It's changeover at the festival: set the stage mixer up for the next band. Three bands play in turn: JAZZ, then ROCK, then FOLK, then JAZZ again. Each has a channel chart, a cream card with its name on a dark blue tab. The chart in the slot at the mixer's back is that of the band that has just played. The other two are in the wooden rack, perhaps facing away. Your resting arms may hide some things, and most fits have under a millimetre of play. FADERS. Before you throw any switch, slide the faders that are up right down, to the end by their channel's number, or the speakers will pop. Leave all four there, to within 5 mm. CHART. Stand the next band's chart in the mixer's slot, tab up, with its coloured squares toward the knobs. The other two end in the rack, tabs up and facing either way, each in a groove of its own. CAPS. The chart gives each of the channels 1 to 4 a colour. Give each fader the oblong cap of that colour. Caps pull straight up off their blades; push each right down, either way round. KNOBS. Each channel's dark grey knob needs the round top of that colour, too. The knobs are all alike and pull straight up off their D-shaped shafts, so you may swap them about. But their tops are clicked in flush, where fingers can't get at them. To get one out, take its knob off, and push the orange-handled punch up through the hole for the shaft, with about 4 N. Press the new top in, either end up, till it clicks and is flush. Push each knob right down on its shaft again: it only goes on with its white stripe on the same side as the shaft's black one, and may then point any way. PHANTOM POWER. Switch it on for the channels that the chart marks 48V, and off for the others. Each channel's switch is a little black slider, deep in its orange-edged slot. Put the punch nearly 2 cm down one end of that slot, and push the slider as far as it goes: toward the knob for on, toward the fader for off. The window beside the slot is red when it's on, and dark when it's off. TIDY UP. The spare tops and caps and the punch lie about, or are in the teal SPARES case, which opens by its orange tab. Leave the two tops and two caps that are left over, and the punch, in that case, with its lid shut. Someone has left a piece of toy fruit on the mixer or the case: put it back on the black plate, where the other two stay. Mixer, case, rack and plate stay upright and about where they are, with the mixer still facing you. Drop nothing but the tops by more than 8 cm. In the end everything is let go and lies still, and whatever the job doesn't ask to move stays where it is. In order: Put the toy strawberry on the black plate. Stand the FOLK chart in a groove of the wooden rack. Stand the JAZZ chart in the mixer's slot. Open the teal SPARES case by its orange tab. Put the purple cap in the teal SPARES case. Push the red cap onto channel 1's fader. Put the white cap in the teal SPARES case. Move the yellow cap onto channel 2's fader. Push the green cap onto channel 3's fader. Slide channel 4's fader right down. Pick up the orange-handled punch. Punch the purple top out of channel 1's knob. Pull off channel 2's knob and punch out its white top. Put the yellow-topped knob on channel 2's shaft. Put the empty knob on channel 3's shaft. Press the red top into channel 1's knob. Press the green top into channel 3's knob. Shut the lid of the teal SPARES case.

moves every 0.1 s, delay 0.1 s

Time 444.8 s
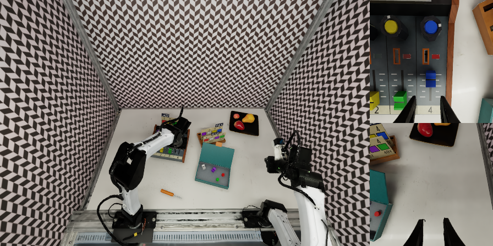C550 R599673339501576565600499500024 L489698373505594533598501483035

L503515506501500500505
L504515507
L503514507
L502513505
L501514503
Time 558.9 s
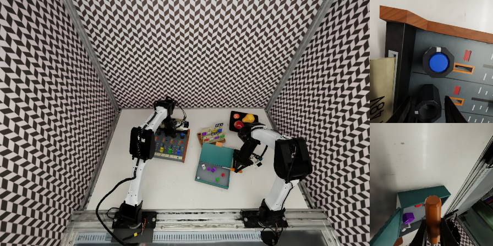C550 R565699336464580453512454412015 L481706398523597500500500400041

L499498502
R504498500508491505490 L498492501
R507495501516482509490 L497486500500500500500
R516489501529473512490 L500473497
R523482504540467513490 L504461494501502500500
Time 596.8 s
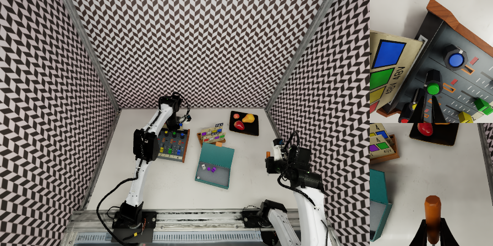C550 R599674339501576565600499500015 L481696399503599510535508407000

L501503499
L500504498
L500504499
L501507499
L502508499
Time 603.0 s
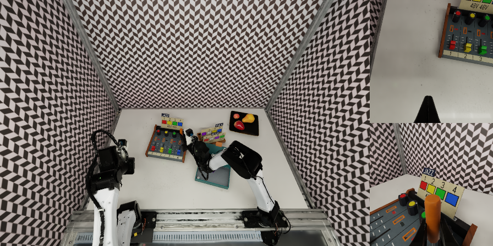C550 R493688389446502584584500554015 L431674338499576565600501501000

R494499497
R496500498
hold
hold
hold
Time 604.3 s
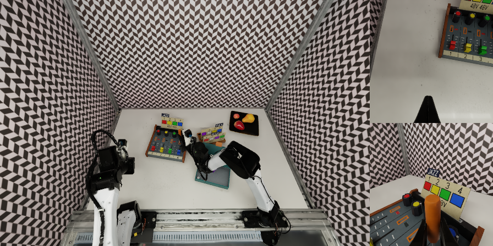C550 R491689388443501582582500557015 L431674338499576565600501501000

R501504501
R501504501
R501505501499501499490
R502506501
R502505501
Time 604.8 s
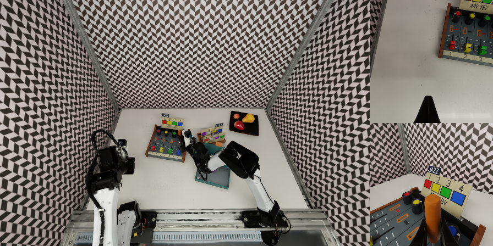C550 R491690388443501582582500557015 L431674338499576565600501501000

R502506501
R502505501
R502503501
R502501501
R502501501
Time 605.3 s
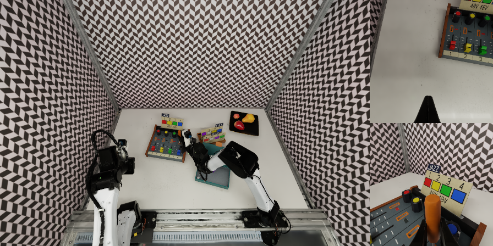C550 R490692388443502582582500557015 L431674338499576565600501501000

R501501501
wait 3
R501501504
R501501508
R501502508
R501503506
R500505503
R500507502
R500508502498499500490
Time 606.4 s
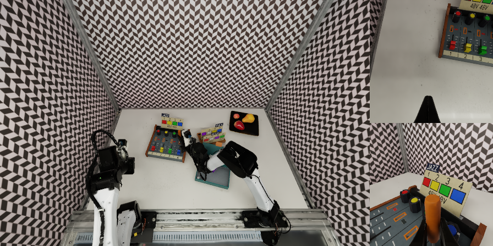C550 R490692389444502583583499556015 L431674338499576565600501501000

R500511502
R499513501
R499512500
R499510499498499500490
R499510500
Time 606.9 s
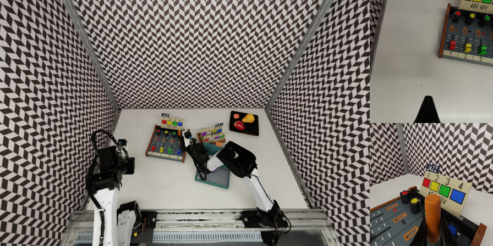C550 R491692389444500583583499556015 L431674338499576565600501501000

R500510501
R500510501497499499490
R500510501497499498490
R500510501497499498490
R500510501497499498490
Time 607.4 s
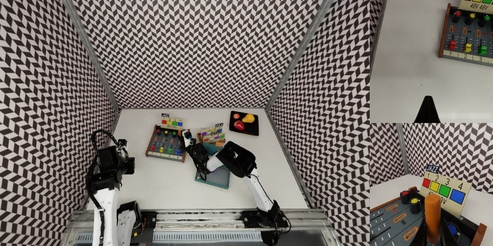C550 R491693389444499583583500556015 L431674338499576565600501501000

R500508501
R500502500
hold
hold
R498500496
R497501493
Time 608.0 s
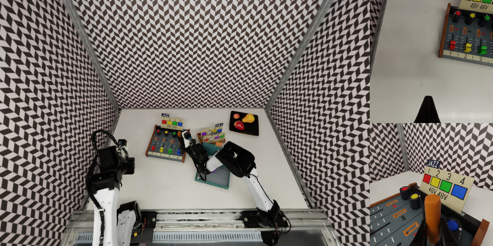C550 R490695389443502582582499557015 L431674338499576565600501501000

R496501490499498500490
R496502487
R496502487
R495502485499497500490
R493503484498497500490
R494503484498497500490
R494503485498497500490
R496502487499498500490
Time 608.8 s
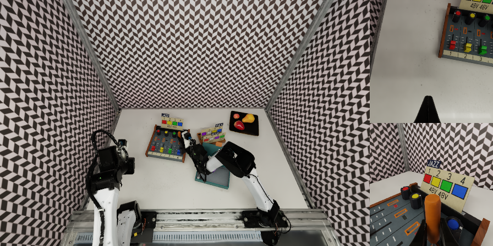C550 R490695389443501582582500557015 L431674338499576565600501501000

R498501490499499499490
R500500492499500499490
R500500492
R500500492
R500500492
R500500492
R500500493
R500500496
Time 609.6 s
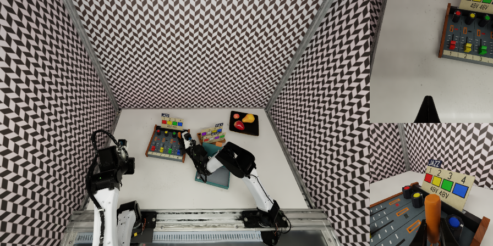C550 R490695387443502582582500557015 L431674338499576565600501501000

R500500497
R499500497
R499500497
R499499499
R500498500500500500490
R500492502501500501490
R500486504502500502490
R500478504
R501470504
R501467503502500501490
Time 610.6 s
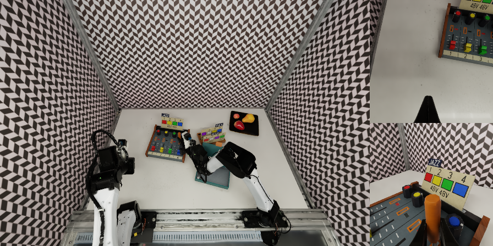C550 R490695387443505582582500557015 L431674338499576565600501501000

R502464503502500502490
R502470502503500502490
R501482503
R501492503
R501494503
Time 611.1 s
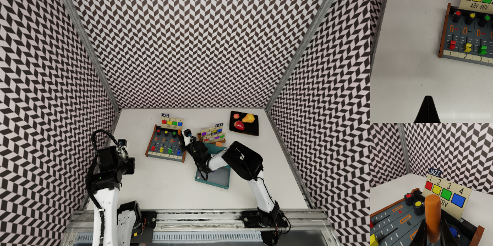C550 R490688387443504582582500557015 L431674338499576565600501501000

R501492503
R501491503503500502490
R501491503503501502490
R501491503503501502490
R501491503503501502490
R501492503
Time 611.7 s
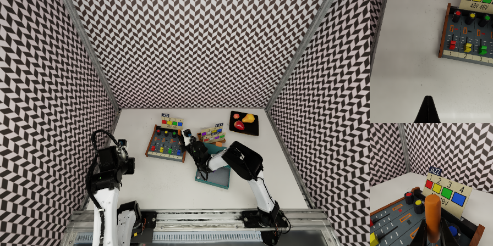C550 R490688387443504582582500557015 L431674338499576565600501501000

R501493503
R501495503
R500496503
R500497502
R500498502
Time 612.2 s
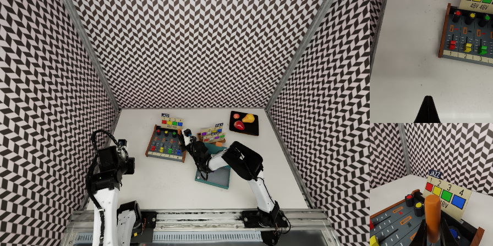C550 R490686387443502582582500557015 L431674338499576565600501501000

hold
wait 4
R495505500496500497490
R491509501493500495490
R477494504492500496490
R464479505492500499490
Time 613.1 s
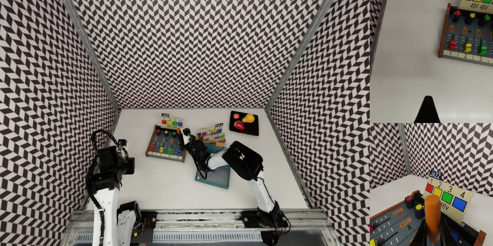C550 R488686389443504582582499557015 L431674338499576565600501501000

R456474503493500503490
R455481501493500505490
R460496502491501504490
R475516504490502500490
R481543504489502496490
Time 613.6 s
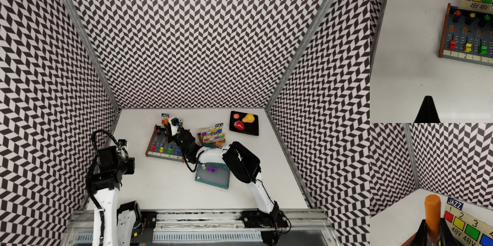C550 R470666391441497581580509559015 L431674338499576565600501501000

R486558503489502494490
R485559503490501495490
R486549500492501496490
R490538498493500497490
R493529498495501498490
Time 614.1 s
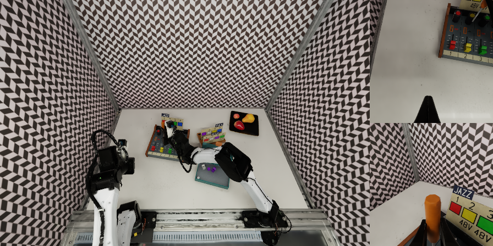C550 R466680393442505581581509557015 L431674338499576565600501501000

R495528498495501498490
R496530498495501498490
R496532497495500498490
R496530497496500498490
R496528496496500498490
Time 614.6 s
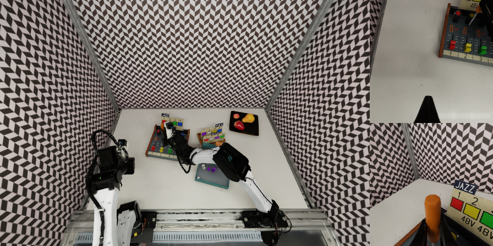C550 R466683393442507581582510557015 L431674338499576565600501501000

R497527496496500498490
R497523496497500498490
R497522496497500499490
R497521496497500499490
R497521496497500498490
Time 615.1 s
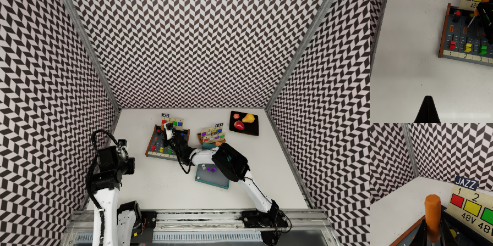C550 R466685393442508581582510557015 L431674338499576565600501501000

R497521496497500498490
R497521496497500498490
R498518497497500499490
R499512498
R500504499
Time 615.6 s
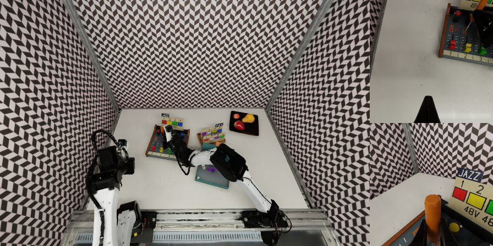C550 R465690392442511581582510557015 L431674338499576565600501501000

hold
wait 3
R501499501
R502499501499501499490
R502500501
R502501501
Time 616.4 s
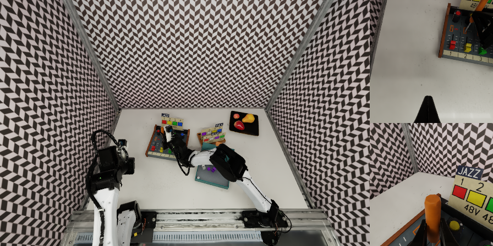C550 R465690392443511581582510556015 L431674338499576565600501501000

hold
R501502501
R501504501
R501505501
R501506501
R501507501499500498490
R501507500
R501506501
R501506501
R501506501
R501506501
R501506501
R501505500
R501504500
R501502500
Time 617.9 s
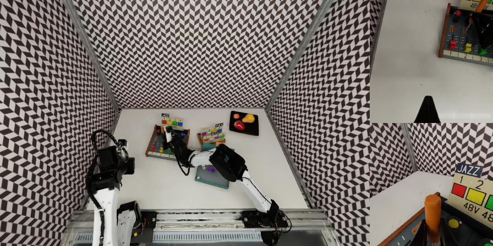C550 R465691392443512582582510556015 L431674338499576565600501501000

R500502500
R500502500
R500502500
R500502500
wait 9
R499501497
R498502494
R498503494
R498503495
R499505496
R499508496
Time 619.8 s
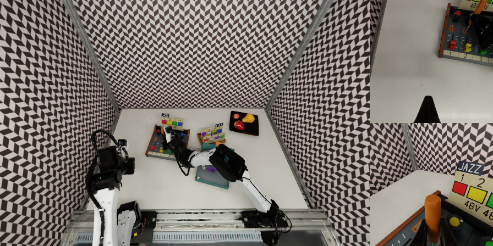C550 R465692392443513581582510556015 L431674338499576565600501501000

R499509496
R499509496
R499509497
R499506499
R499502500
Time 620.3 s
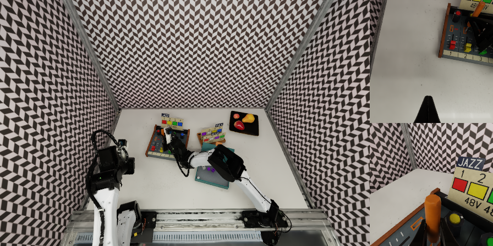C550 R465695392444513582583510555015 L431674338499576565600501501000

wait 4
R501498504
R502498507501501501490
R504497511
R504496513
R505496511
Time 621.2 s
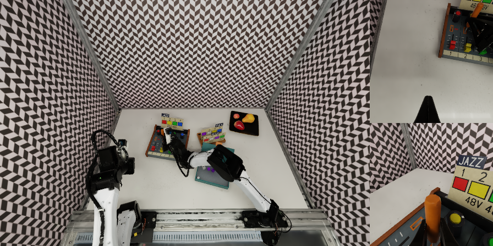C550 R465695392444513582583510555015 L431674338499576565600501501000

R507496513502502501490
R508495514502503501490
R507495512502503501490
R507495511502502501490
R506495510
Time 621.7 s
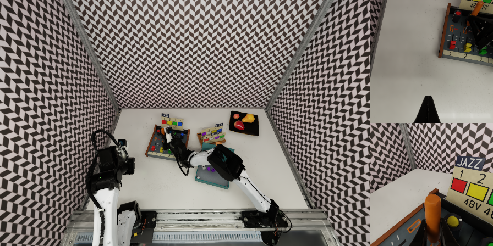C550 R465695394444512582583510555015 L431674338499576565600501501000

R504496507
R502497505501500500490
R500498503
R499499501500499500490
hold
hold
hold
R500499502
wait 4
R499498500
R499497498
R499491497501499502490
R499485497502499503490
R500477498502500503490
R500469499502500502490
R501466500501500501490
R502463501500500501490
R501464501
R501464501502500503490
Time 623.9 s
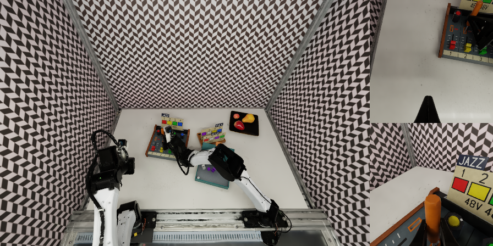C550 R465695394443517580582509557015 L431674338499576565600501501000

R502465501503501504490
R502464501504501505490
R502464501504501505490
R502464501504501505490
R502466501504501505490
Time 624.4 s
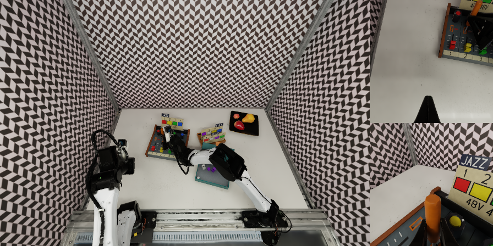C550 R464693393442518580582509557015 L431674338499576565600501501000

R502472501504501505490
R502486501503501503490
hold
R501505500
R501506500
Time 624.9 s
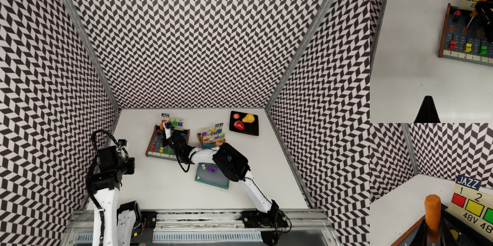C550 R465684394443512581582510557015 L431674338499576565600501501000

R500507500
R500508500
R500509500
R500510499
R500510500
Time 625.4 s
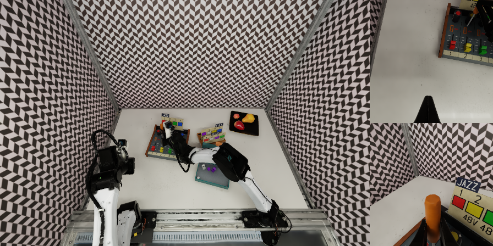C550 R465684394443510581582510557015 L431674338499576565600501501000

R500509500
R500508500
R500508500
R500507500
R500505500
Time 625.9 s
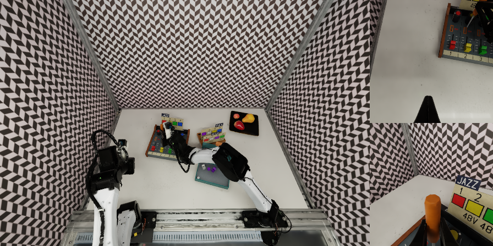C550 R465685394443511581582510557015 L431674338499576565600501501000

R500502500
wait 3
R494500501
R489499503
R479499506500500501490
R475495507501500502490
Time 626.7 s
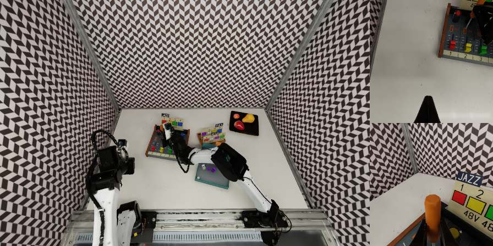C550 R463688395443512581582510556015 L431674338499576565600501501000

R475492507
R478493503
R480496499
R482499497
R484501496
